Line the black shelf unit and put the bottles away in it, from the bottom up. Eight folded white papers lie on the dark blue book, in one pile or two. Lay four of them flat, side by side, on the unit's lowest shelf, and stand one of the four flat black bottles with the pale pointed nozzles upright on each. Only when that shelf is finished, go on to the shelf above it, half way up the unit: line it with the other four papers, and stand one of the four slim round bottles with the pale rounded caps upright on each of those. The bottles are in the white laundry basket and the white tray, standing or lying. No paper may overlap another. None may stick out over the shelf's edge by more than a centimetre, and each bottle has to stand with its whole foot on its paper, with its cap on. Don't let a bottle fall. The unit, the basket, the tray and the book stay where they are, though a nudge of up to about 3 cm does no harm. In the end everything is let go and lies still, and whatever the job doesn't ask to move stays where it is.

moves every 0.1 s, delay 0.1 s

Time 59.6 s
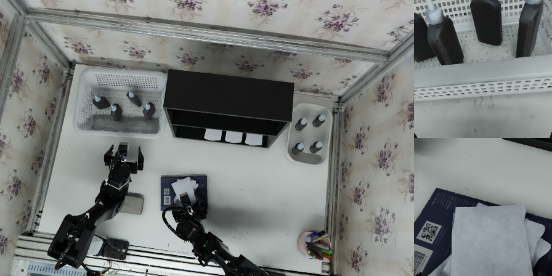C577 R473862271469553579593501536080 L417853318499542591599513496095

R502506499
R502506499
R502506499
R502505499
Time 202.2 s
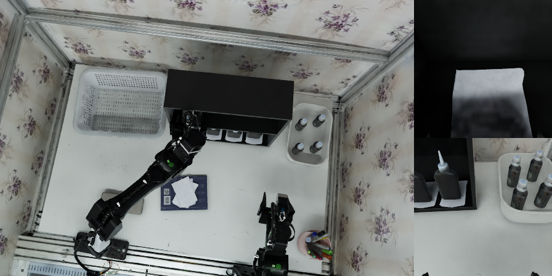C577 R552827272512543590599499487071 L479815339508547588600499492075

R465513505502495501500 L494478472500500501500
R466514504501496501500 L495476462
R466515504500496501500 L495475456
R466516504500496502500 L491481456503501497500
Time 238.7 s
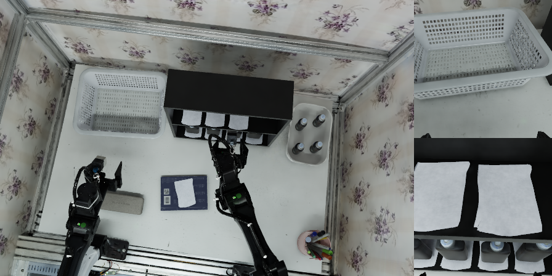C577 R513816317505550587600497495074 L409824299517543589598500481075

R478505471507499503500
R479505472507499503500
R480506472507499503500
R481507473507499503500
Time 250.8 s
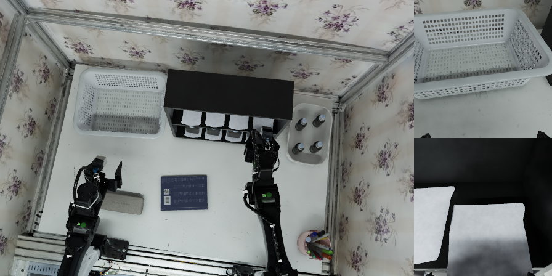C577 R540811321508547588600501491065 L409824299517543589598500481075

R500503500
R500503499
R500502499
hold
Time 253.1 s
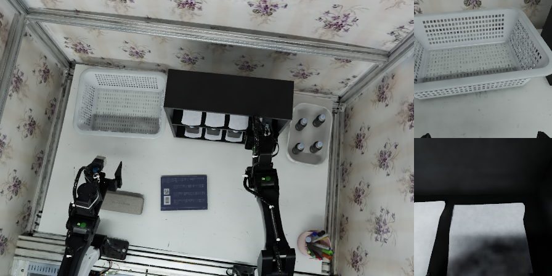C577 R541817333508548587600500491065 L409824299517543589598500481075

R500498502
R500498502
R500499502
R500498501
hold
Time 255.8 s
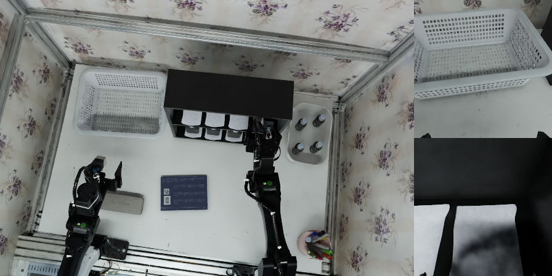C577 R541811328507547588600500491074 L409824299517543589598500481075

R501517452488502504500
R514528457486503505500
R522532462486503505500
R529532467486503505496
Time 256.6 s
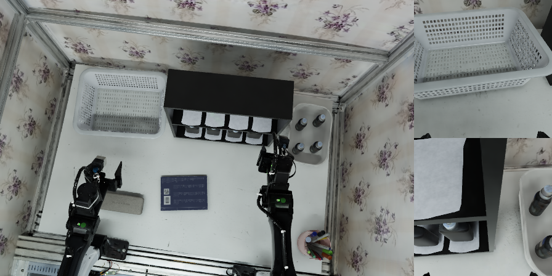C577 R554821311509562578599505485068 L409824299517543589598500481075

R525533482485499503495
R526534487484499503495
R526535492482499503495
R525533494482499503495
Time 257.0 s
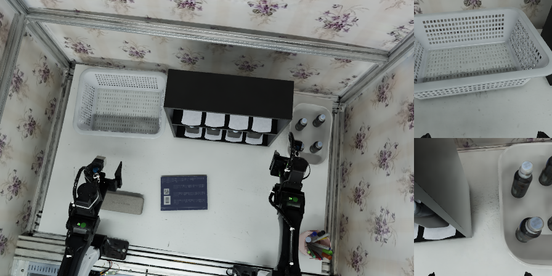C577 R565828308509570571598505482061 L409824299517543589598500481075

R525531495481499502495
R524532497482499502495
R521532498482498502500
R513527496485498502500
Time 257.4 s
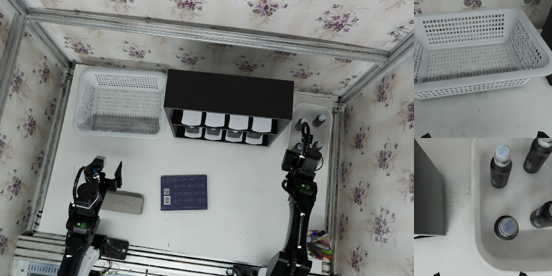C577 R576835311510579560598503480054 L409824299517543589598500481075

R509525495487498502500
R506521495488499503500
R505520497489499503500
R504520496489499503500
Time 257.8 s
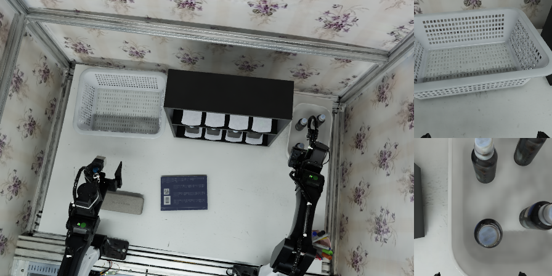C577 R582840314510584553598501479054 L409824299517543589598500481075

R502518493490499502500
R500517492490499502500
R500515492491499502500
R501516493491500502500
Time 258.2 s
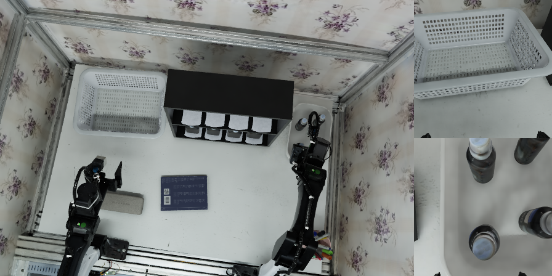C577 R583843316509586550598501481054 L409824299517543589598500481075

R501517493491500502500
R500517492491500502500
R499515491491500502500
R498512489492500502500
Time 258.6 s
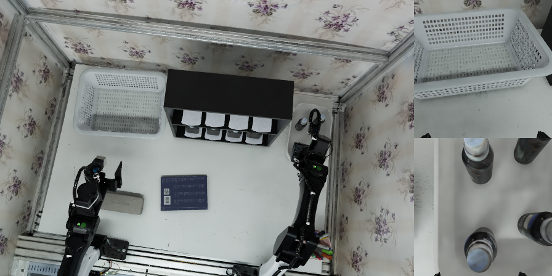C577 R584845317509588547598501481054 L409824299517543589598500481075

R497510489493500501500
R497509488494500501500
R497509489494500501500
R498509489494500501500
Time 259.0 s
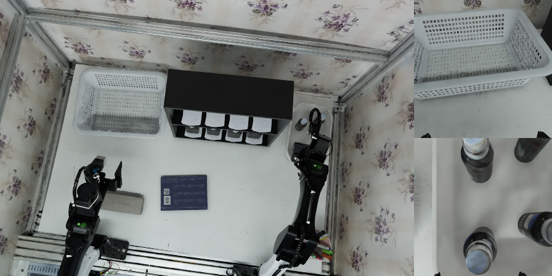C577 R584846317508588546598501481054 L409824299517543589598500481075

R498509490494500501500
R499507492496500501500
R499506495
R500504498
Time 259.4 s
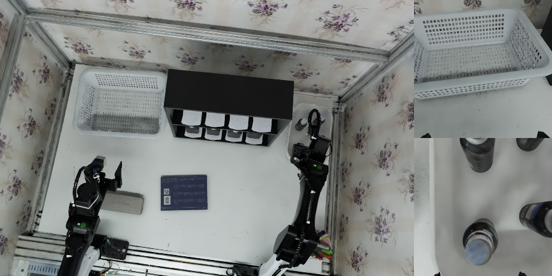C577 R584847315508590542598501481054 L409824299517543589598500481075

R499504499
R499503499
R499503499
R500502499
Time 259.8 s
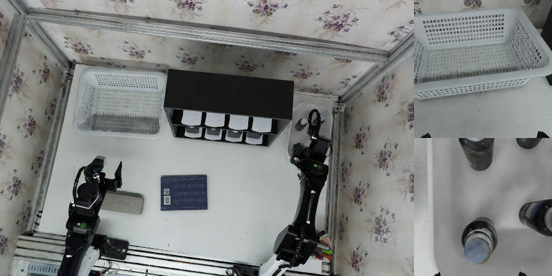C577 R584848315507590542598501481054 L409824299517543589598500481075

hold
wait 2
R501503507502500499500
R502507514504500498500
R502516515503500499495
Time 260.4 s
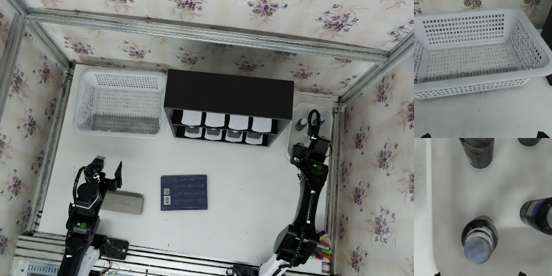C577 R584849315507591542598501481054 L409824299517543589598500481075

R502520514502500499495
R500515511
R500512511502500499500
R500508511502500499500
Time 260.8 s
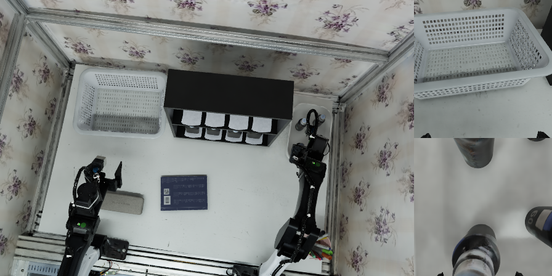C577 R585856316507591540598501481049 L409824299517543589598500481075

R500507511
R499507510
R499503510
R499502510
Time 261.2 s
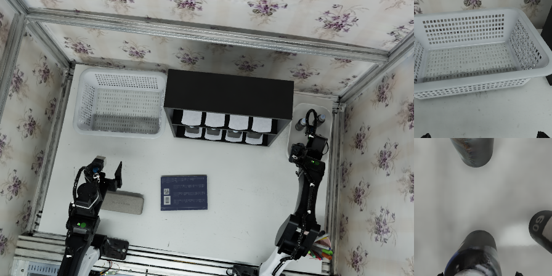C577 R585859317507592540598501481049 L409824299517543589598500481075

R498503510
R498505510
R498505510
R497502509
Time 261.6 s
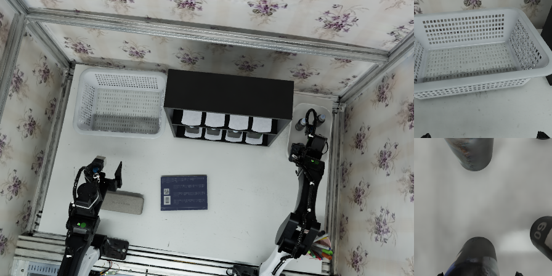C577 R585861318508591540598500481049 L409824299517543589598500481075

R497499508
R496498506
R496498506
R496498506
R497498505
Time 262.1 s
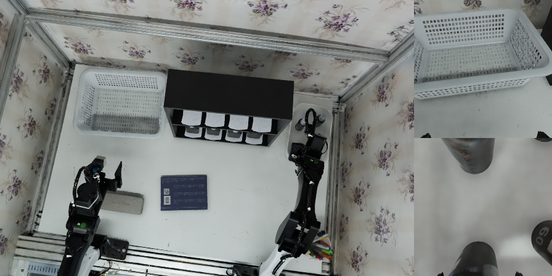C577 R585862319508591541598500481049 L409824299517543589598500481075

R498499504
R499499502
hold
hold
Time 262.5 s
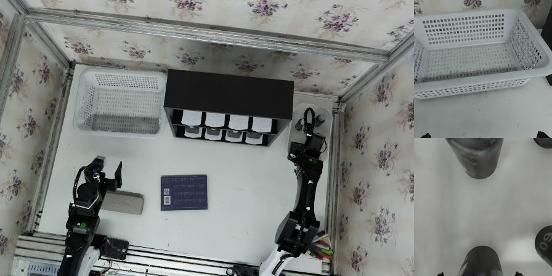C577 R585862320508590542598500482049 L409824299517543589598500481075

hold
R500499500499500501495
R500499500499500501495
R500499500500500501491
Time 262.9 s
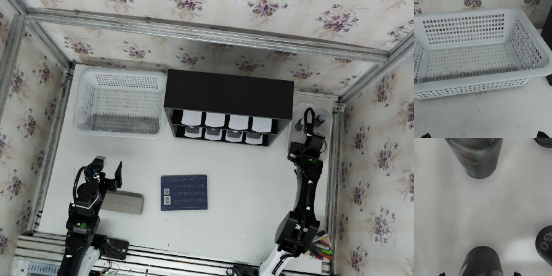C577 R585862320508591542598500481046 L409824299517543589598500481075

R500497500500500500491
R500497500500500500491
R500497500500500500491
R500497500500500500491
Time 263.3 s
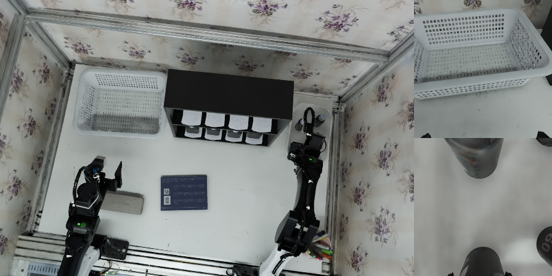C577 R585862320508591541598500481034 L409824299517543589598500481075

R501497500501500500491
R501497501501500500495
R501497501501500500495
R500490498500500501495
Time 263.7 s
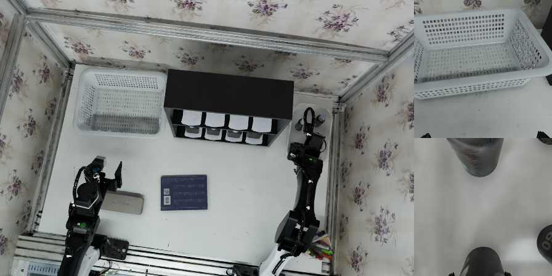C577 R584862320508591541598500481034 L409824299517543589598500481075

R498482495498500501506
R499468495500500500500
R499457496502501498500
R498452495503502495500
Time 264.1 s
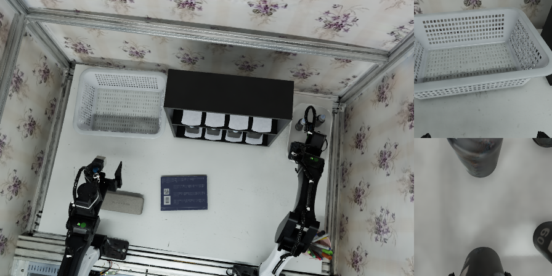C577 R584859320507592539598500481034 L409824299517543589598500481075

R498446495504503491500
R498442494506505491500
R498442492507506491500
R496451483505510496500
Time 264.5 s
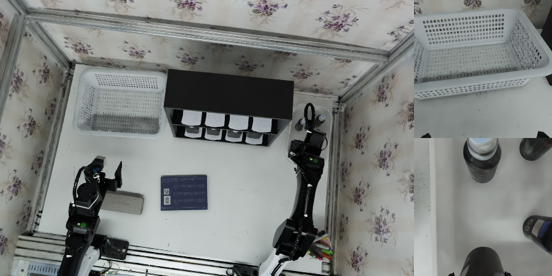C577 R583847319512590541598496480034 L409824299517543589598500481075

R493459475504513499500
R485471470503515502500
R478481466502516503500
R473493467501516504500
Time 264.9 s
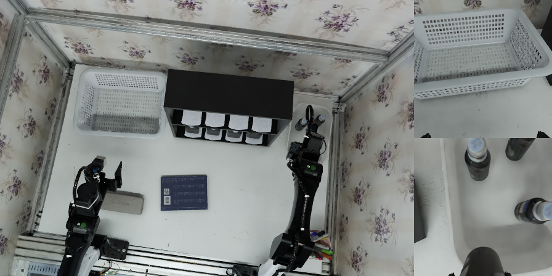C577 R579836314517588544595497469034 L409824299517543589598500481075

R472499471502517504500
R474505479503518503500
R477507486505518502500
R482511493506517501500
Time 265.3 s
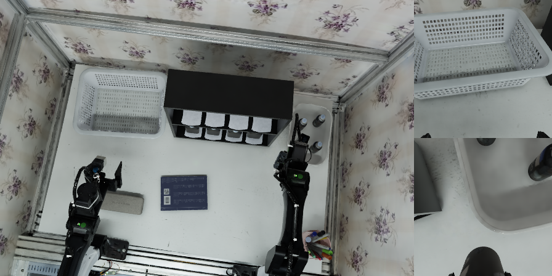C577 R568839305517591539590501457034 L409824299517543589598500481075

R485515496506517500500
R490520498505515499500
R493522500503513499500
R498517501503510498500
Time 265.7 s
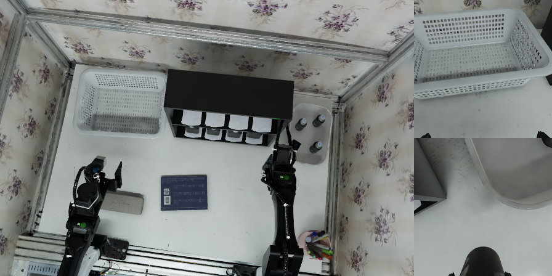C577 R561846302519591536584503446034 L409824299517543589598500481075

R499517503502509498500
R499521503500508497500
R498523502499507497500
R499521500499506497500
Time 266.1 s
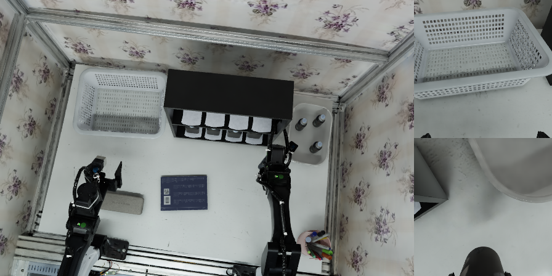C577 R558850303521591536580505440034 L409824299517543589598500481075

R502516499499505497500
R503513499500504497500
R503513500499504496500
R503515499499504496500
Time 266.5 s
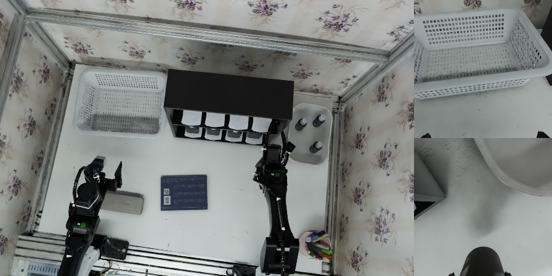C577 R557854304523591534578504438034 L409824299517543589598500481075

R502516499498504496500
R503514499499503496500
R504511498499503496500
R505507498500502497500
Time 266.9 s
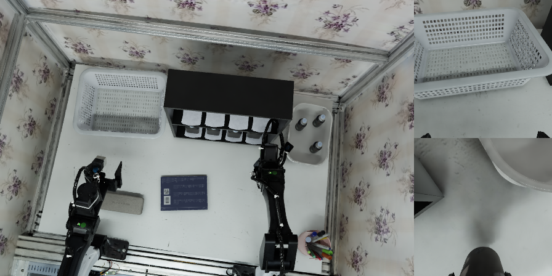C577 R556857304524591533577503436034 L409824299517543589598500481075

R505507497499502497500
R505507497499501497500
R505507496499501497500
R504506497499501497500
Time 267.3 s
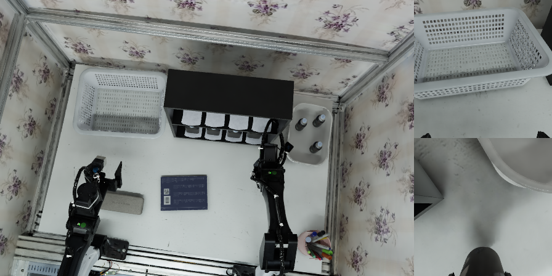C577 R557857304525591533576503435034 L409824299517543589598500481075

R503504498
R502501500
hold
hold
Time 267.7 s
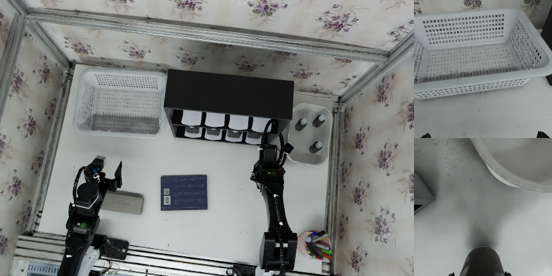C577 R558859303527591532576501435034 L409824299517543589598500481075

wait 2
R500504501
R500508503501500501500
R500510502
R500512500
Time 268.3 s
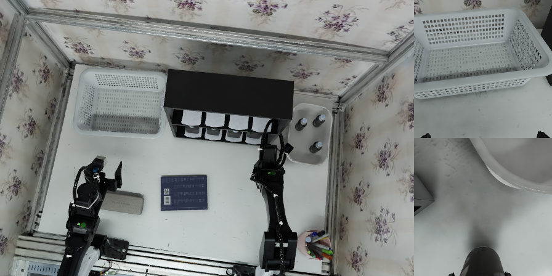C577 R558860304527590533576501435034 L409824299517543589598500481075

R500507500
R500503502
R500500503
R500500502
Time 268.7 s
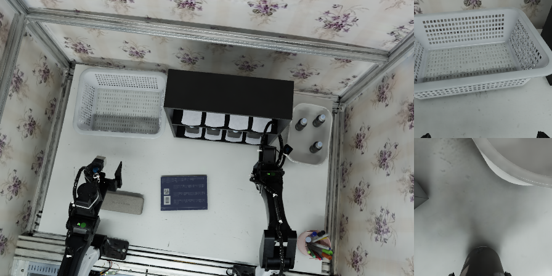C577 R558862303527590533576501435034 L409824299517543589598500481075

hold
hold
R500500501499500501536
R500500501499500501536
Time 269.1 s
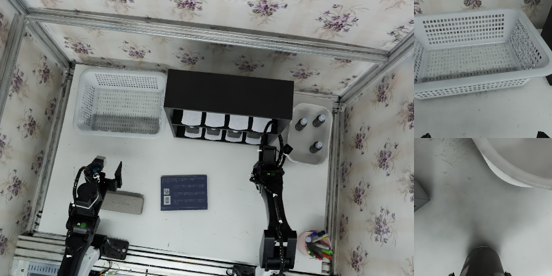C577 R558862303527590533576501435041 L409824299517543589598500481075

R500500501499500501521
R500498501
R500497501
R500498500
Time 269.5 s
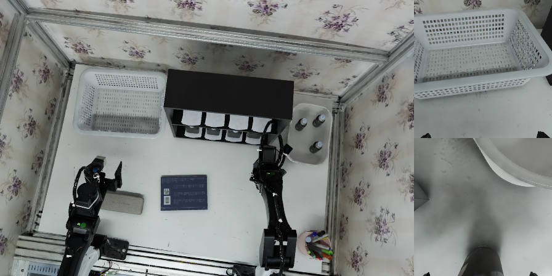C577 R558863304527590533576501435069 L409824299517543589598500481075

R501492505506500497500
R502486510512501494500
R503484511517501490500
R504481510521502486500
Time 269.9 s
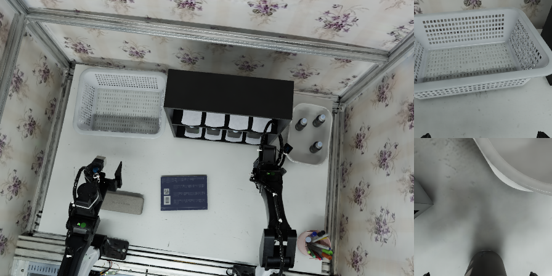C577 R558863305528589535576502435069 L409824299517543589598500481075

R503478509523502484500
R504477511524502484500
R505477511524502484500
R505477511524503483500
